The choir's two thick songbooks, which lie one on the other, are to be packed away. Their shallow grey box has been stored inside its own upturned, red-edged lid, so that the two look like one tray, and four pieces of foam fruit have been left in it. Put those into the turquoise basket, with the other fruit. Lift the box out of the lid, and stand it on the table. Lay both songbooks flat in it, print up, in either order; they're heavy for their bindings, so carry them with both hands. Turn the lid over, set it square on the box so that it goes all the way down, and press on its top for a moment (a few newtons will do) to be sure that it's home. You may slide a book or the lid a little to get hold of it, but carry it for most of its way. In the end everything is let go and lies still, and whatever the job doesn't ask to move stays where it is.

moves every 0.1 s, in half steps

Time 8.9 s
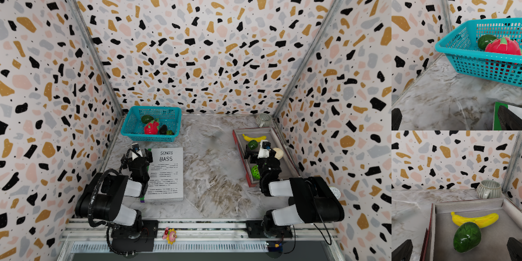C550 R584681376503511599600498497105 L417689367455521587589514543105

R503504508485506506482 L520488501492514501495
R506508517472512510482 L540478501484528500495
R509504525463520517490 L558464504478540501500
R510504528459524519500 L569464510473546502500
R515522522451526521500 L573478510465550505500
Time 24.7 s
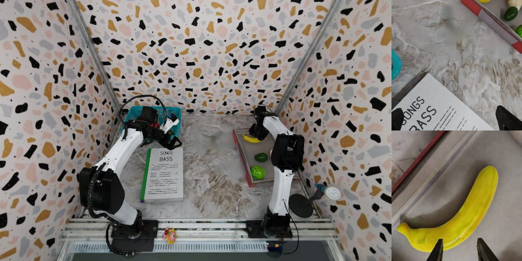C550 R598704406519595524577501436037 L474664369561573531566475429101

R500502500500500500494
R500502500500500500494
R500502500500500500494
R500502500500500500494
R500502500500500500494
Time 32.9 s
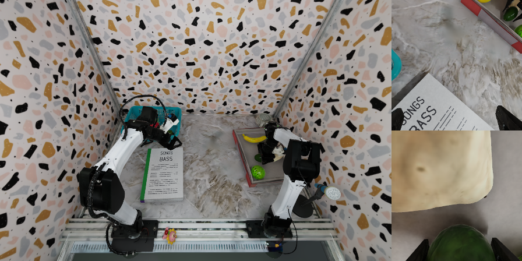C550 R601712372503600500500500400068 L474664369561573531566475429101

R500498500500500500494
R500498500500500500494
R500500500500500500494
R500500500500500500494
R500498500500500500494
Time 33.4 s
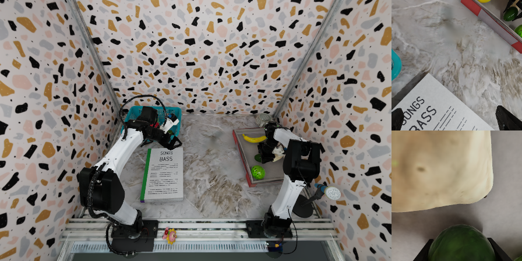C550 R601712372503600500500500400057 L474664369561573531566475429101

R500498500500500500494
R500498500500500500494
R500500500500500500494
R500500502500500500494
R500500502500500500494
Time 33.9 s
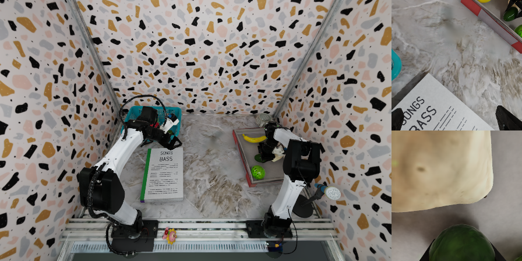C550 R601712372503600500500500400048 L474664369561573531566475429101

R500500502500500500494
R500500502500500500495
R500500502500500500495
R500498502500500500507
hold
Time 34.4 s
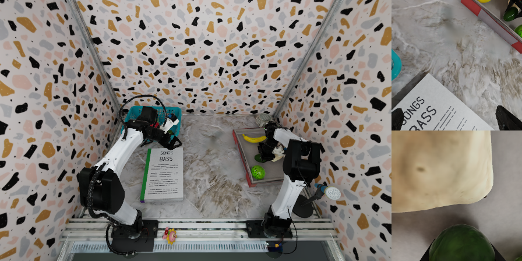C550 R601712372503600500500500400048 L474664369561573531566475429101

hold
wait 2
R500468502504500499500 L508500501497498495495
R500438502 L516502504491496489495
R498410502506500499500 L523502507488494484494
R498416500508500499500 L521502509490494486494
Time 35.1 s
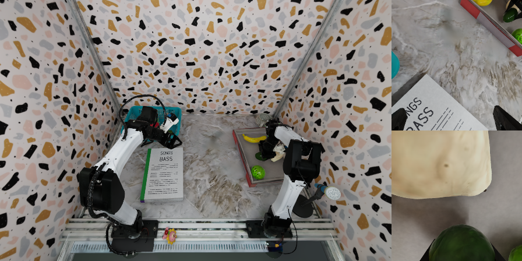C550 R601707374503600501500501400048 L475663369563571531567471432094

R485410494508498501500 L525506509488494484495
R469408490508498503500 L531510510484494482500
R461402493507498505500 L533512513483494479500
R440410498510492516500 L537516513479494479500
R422422497509488525500 L539516513479492477500
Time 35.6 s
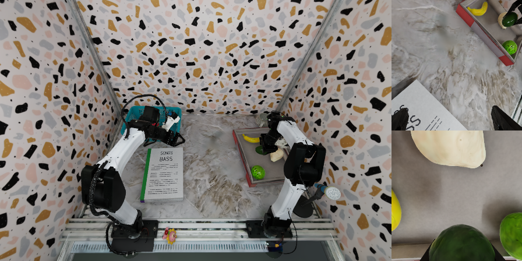C550 R596693375499600505502505400048 L479663371568567529567460437091

R424442494506488529500 L535516513481492479500
R416454494506488531500 L533514513481492479500
R408458495508488533500 L531520510479494479500
R399458500510486534500 L533526509479494479500
R394456506511486534500 L533526509479494479500
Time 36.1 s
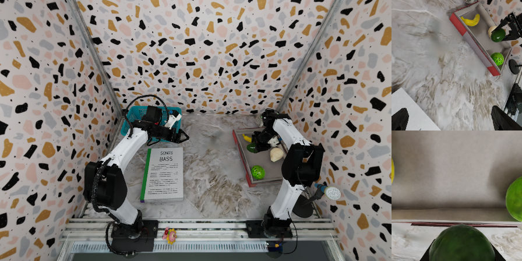C550 R580690375481598505508507401048 L484662372574561528564447444091

R394452508511488534500 L535526507478494481500
R394454508511488534500 L535524511479494479500
R420460507511492526500 L527524508482496485500
R423464505509492525500 L525526508480496485500
R418462511511492526500 L525524508480494483500
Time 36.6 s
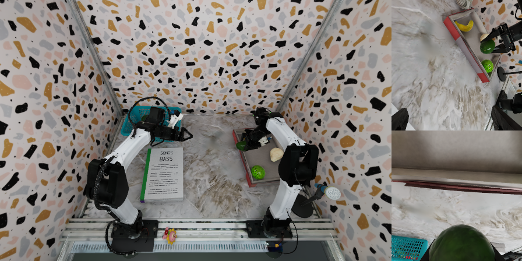C550 R565686376465594505513510401048 L489662374579555527560437451091

R403460515512492530500 L529526508480494481500
R419466513511492524500 L525528506482496485500
R417470513510490530500 L529524508482496483500
R415472517509490536500 L533524511480494481500
R421474515509490536500 L531526508480494481500
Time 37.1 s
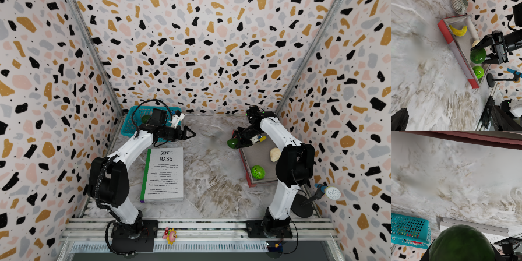C550 R550682377451587505516515402048 L493662375583549526555427459091

R411474516511486538500 L533526511478494481500
R401470517512484542500 L533524513479494479500
R405470515511486540500 L531522512481494479500
R401470515511486540500 L531524510481494479500
R399466514510484542500 L533520511481494479500
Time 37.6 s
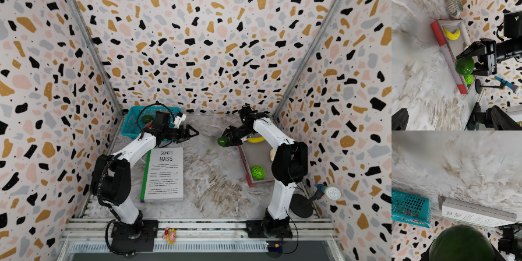C550 R535681379435576504520521404048 L498663376587541526548418469091

R401464515510484542500 L533520511483494479500
R397462516512484542500 L544526514486496486500
R395458518512484544500 L554536518489498490500
R395454518514486544500 L560540520493498495500
R421458515513488536500 L541532522
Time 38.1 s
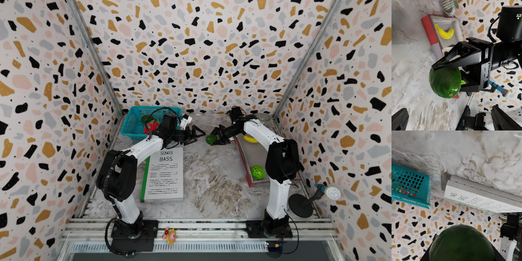C550 R518679380421562499522527406048 L507666376590537522542412476091

R452462512511492526500 L537526527
R475468507510494517500 L536520531504494501500
R483472506508496513500 L542520532504494501500
R485474506509496511500 L540518530504496501500
R485476504509496511500 L533514527504496499500
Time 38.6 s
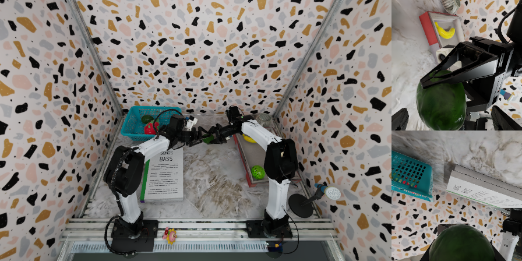C550 R514677381418557499522530407048 L514670378590537522542412477091

R488480502507496509500 L526512528504494499500
R492484501505496505500 L522512527504494499500
R496488499 L523512525504494501500
R500492500 L523512523504496501500
L523512523504496501500
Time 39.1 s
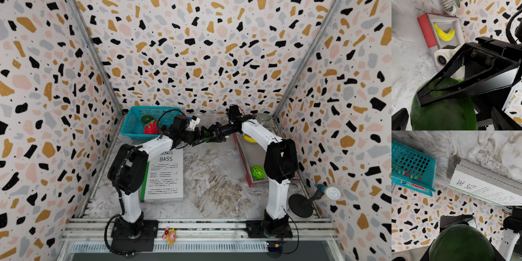C550 R513674382416554500521533408048 L518671380590537523542412477091

L519512521504496501500
L511512520504496501495
L507510519504496501495
L505508519504496499494
L505508519504496499494
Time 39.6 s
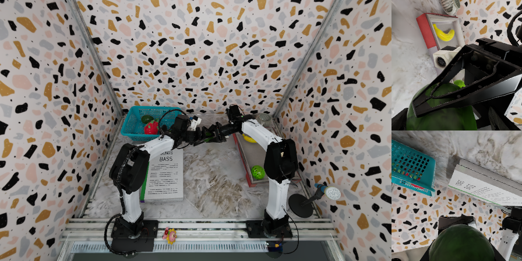C550 R513675382416554499522533408048 L519671380590537523542412477084

L505508519504496501494
L504508515502496500494
L503504508502498500494
L501498504502498500494
L502498500502500500494
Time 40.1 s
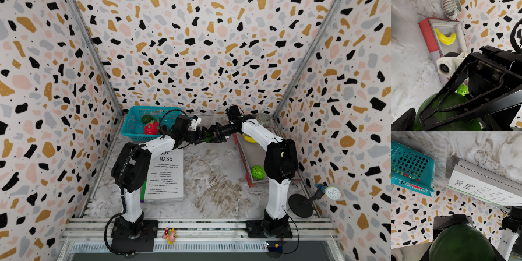C550 R514675381416555499522533408048 L519672382590537525543413477073

L502500500500500500494
L502500498500500500494
L500500498500500500494
L500500498500500500494
L500500498500502500494
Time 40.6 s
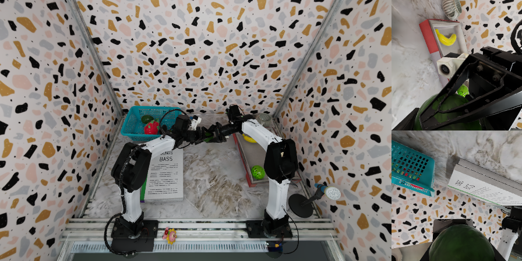C550 R514675382416555499522533408048 L519672382589537526543413476063

L500500498500502500494
L501500496500502500494
L501498496500502500494
L501498496500502498494
L501498496500502498494
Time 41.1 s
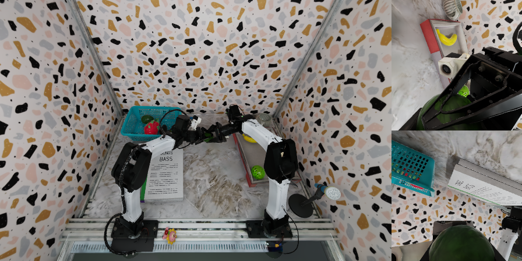C550 R514675382416555499522533408048 L519673383589537526543413477053

L501498496500502498494
L503496496500502498494
L503496496500502498494
L503496496500502498495
L503496496500502498495
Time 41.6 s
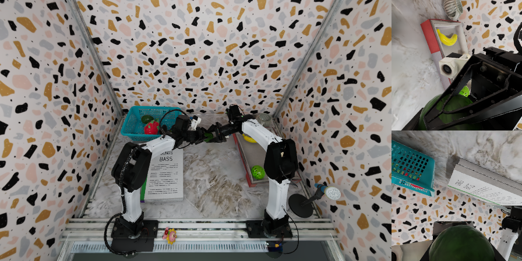C550 R514675382416555499522533408048 L519673383589537526543413477050

L503496496500502498507
L503496496
L503496496
L503496496
L503496496
L503496496
L503496496
L503496496
L503496496
L503496496
L501496496
L500496498
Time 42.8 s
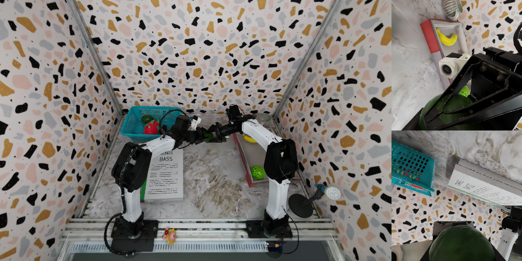C550 R514675381416555499522533408048 L519673383589537526543413477050

L500496498
R500500502502502500534 L500496498
R500500502502502500534 L500496498
R500500500500500502519 L498502502
L488512511499492506500
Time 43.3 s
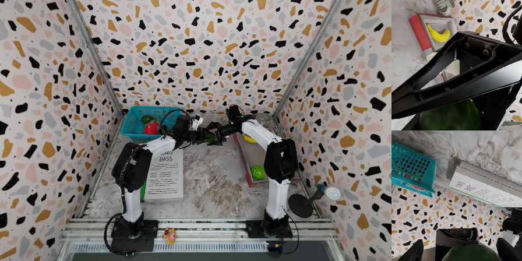C550 R514675382417555500522533408081 L522671380592533521538411474050

R499496496 L486512514499490508500
R497496495 L486512512499490508500
R499498496 L488512511497492508500
R499496496 L491510507497494506500
R515488496 L466496499
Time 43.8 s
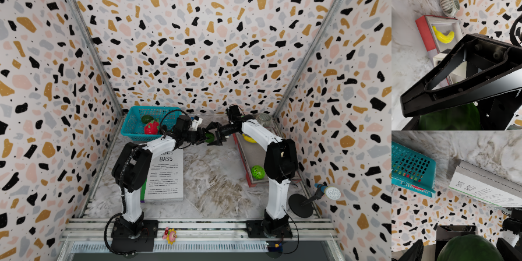C550 R514675382416555500522533408081 L521673381590536524542412477050

R529478496 L440482494
R541470496 L417472489
R537468497 L435476485
R549450499 L443486492505506507500
R559438496506498501500 L441500500508508515500
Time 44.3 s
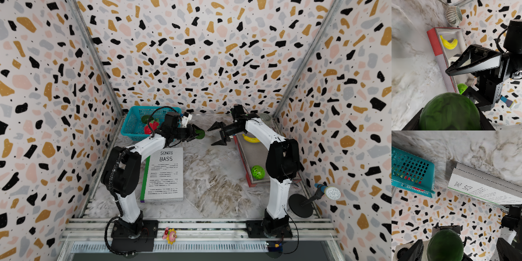C550 R520674382417555499521530407081 L507668383588538529545414476050

R555438495506496503500 L450506499506508517500
R562468505510500489517 L447496519515506522500
R561502508513502478517 L451488530522506527500
R551518509511502475508 L462488529521506525500
R564528517515504468500 L458506541520504529500
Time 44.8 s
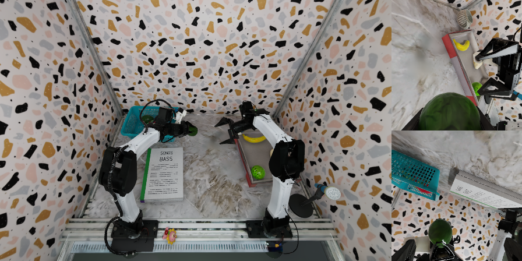C550 R531671384420560503522534408098 L497665387582546533556424467050

R576536521515506464500 L453526548517502535500
R572532520515506466500 L459536549514502532500
R580536519513504461500 L454542552513500534500
R585540516512504457500 L452544554513500536500
R577536511509502461500 L457538551512500532500
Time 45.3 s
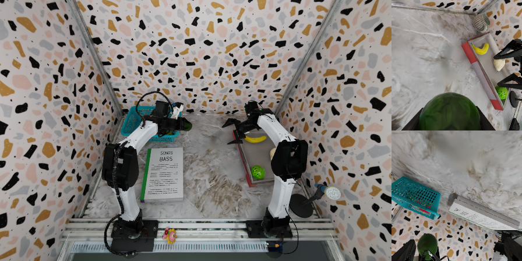C550 R543677389433574512525537410098 L489667397572556540569441459050

R585538510508502459500 L452534556515500534500
R592540509508502457500 L450536558515500536500
R586536506505502460500 L456534555514500532500
R593538503504500458500 L454536558513500534500
R597538499502500456500 L449538560515500534500
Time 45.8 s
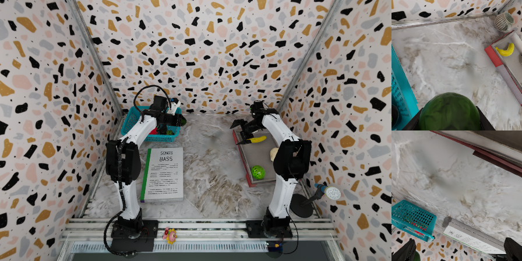C550 R557683391450585518530536412098 L480668407560564548579460454050

R589536496500500458500 L454536556514500532500
R596536493498498455500 L450536558516498532500
R601536488496498455500 L449534562515498534500
R595534487494498457500 L453530560516498532500
R599534483492498456500 L451530564517498535500
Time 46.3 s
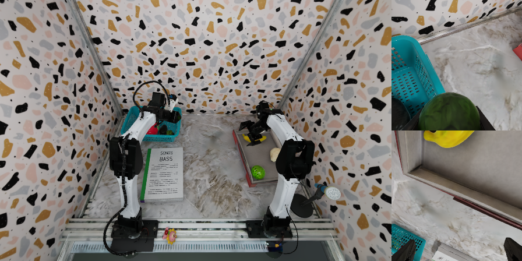C550 R572687392470593520537530412098 L472670417547568557586482451050

R604530480490496454500 L447532563517498535500
R594528479490496458500 L453530560516498532500
R600528475488496456500 L451532564518498533500
R605528472486496454500 L450530568519498535500
R597524471486496458500 L455526564520498531500
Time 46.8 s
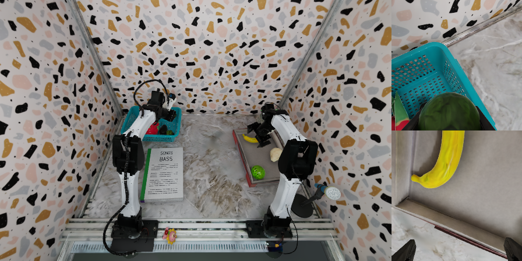C550 R587690391490598518543520412098 L463674426532569564587504451050

R601520468482496457500 L456528567522498531500
R606516464480494455500 L456532567526496534500
R596516465479494459500 L465530564524498530500
R596514463479494459500 L469550566515498524500
R596512461478494457500 L471572565505498519500
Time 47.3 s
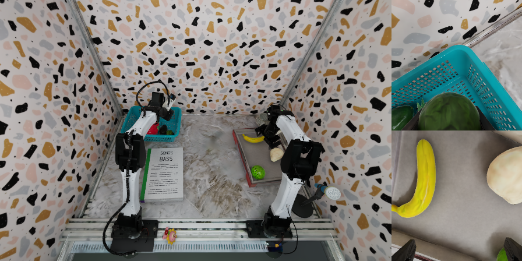C550 R602691387510599513548507412098 L457678435520567572585524453050

R595512459475496458500 L471582563500498514500
R595508457473496458500 L479592552495498509500
R589506456473496462500 L486586541495500505500
R581506457473496464500 L495578534494500503500
R570506461474496468500 L498570526
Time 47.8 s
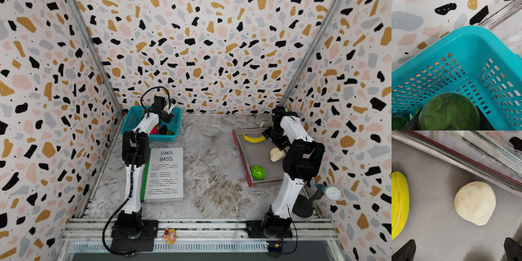C550 R615690383527596507549492413098 L455693442517571569584527452050

R555508467477496475500 L499552522
R540510471480498481500 L498548518
R530512476482498485500 L499544520
R523514477484500488500 L499546520
R521514477483500490500 L499548520
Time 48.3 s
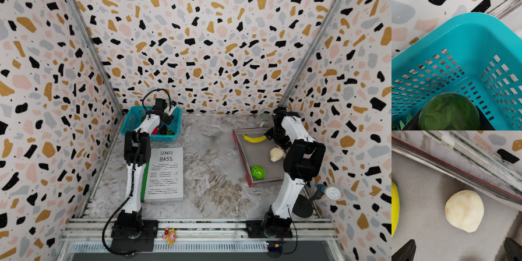C550 R619689382532595505550487414098 L455698443516572568584526452050

R521514479485500490500 L500546518
R521514479485500490500 L500546516
R517514482487500492500 L500546516
R512512486489502494500 L500550514
R507508493492500497500 L500546512498500500521
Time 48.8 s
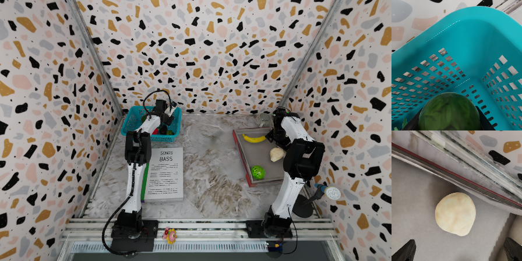C550 R621691379536593499549480415098 L455701444516571568584527452054

R503502496 L499542510498500500521
R500496502 L499538510498500500512
R499494504 L499532510
R499494504 L499532510
R499494504 L499532510
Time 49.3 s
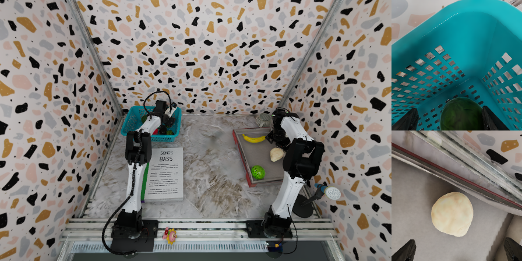C550 R621692379536593497550478416098 L455703444516571568584527452070

R499494504 L499528508
R499494504 L499516504
R499494504 L499500504
R499496504 L499488506
R499496504 L499488506
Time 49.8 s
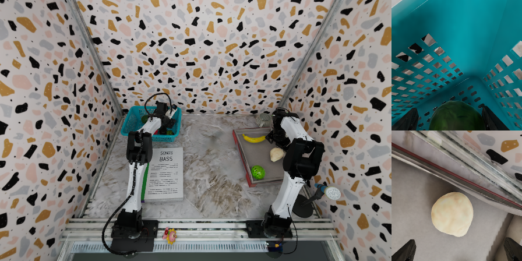C550 R621692379536593497550478416098 L455707445516572567584526452070

R499496504 L500490502
R499496504
R499496504
R499496504
hold
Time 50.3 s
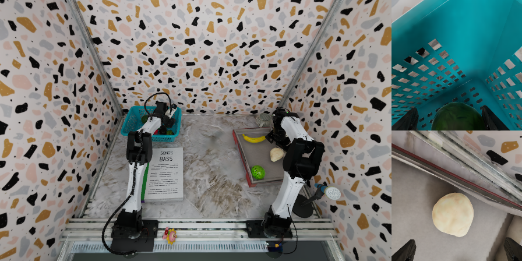C550 R621691379537593498549479416098 L455706445516572568584527452070

hold
hold
hold
R504520499511510506500 L499472490
R508540499523520511500 L497442481502500500500
R506538499521520511500 L497444481
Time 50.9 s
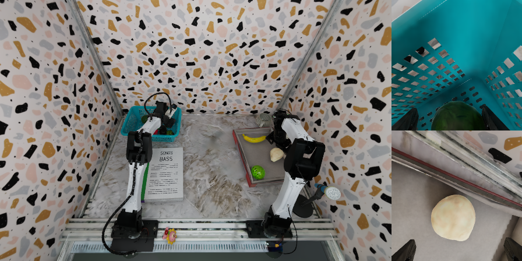C550 R622695378534594498546482413098 L455705445516572568584527452070

R505538505528524514500 L496416473
R504534517539526513500 L494398471506500499500
R500528512533522511500 L494420471
R502530514525514508500 L492422471
R503526523520508503500 L492432471
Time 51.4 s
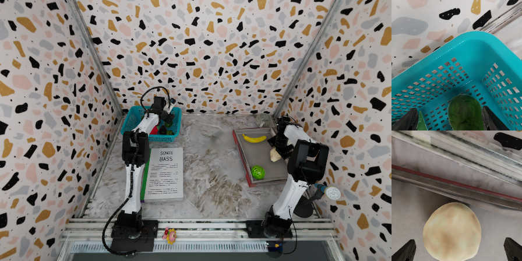C550 R624703378529595506536495407098 L454691443517569571584528453070

R500530518514504502500 L492442469498500500500
R501522510510504501500 L494450473
R501526508506502503500 L495446475
R500530502 L495452477
R498534500 L495458475
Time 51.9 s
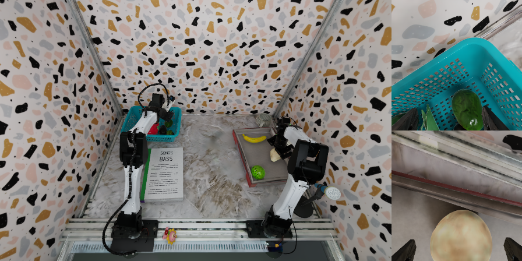C550 R625705380530595511535500406098 L453685440517569571584528453070

R496538497 L495458477
R496538497 L495454481
R497540495 L494448483
R497542494 L494444485504500501500
R497542494 L496438485506500499500
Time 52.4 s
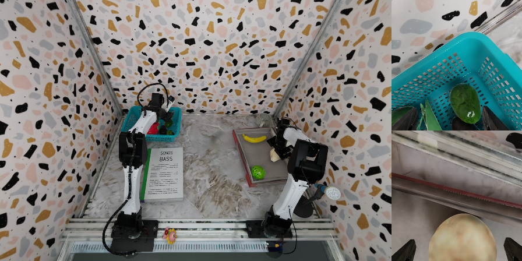C550 R625707380530595512535501406098 L453684438516571569584527452070

R497538495 L498438488508500499500
R497532495497502504495 L497442490508500499500
R495528495497500504495 L497454492
R495528493497500504494 L497466492
R495528493497500504494 L497470492
